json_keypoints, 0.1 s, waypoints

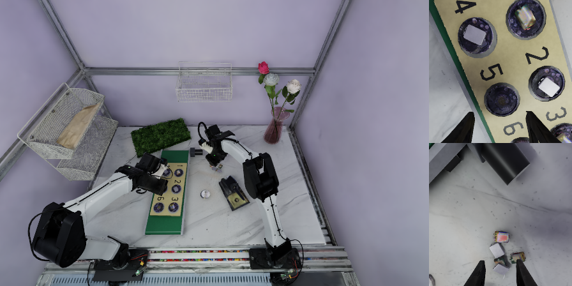R 435 -63 61, 18 19 -96, 73 -68 1, 33. L 280 187 92, 31 -12 -94, -39 -92 -1, 57. Camera -126 -59 897, 63 -1 -77, -1 -100 0
{"right": {"points": [413.2, -85.6, 176.7, 415.9, -45.0, 60.8, 454.8, -81.3, 61.1]}, "left": {"points": [242.8, 202.0, 205.6, 264.7, 151.9, 92.1, 294.4, 222.6, 92.6]}}

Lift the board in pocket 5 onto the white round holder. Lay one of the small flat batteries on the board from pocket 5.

{"right": {"points": [422.3, -81.2, 157.5, 426.2, -38.0, 42.5, 465.7, -73.6, 42.7]}, "left": {"points": [244.5, 199.7, 196.7, 269.8, 147.7, 84.7, 300.2, 218.9, 85.3]}}
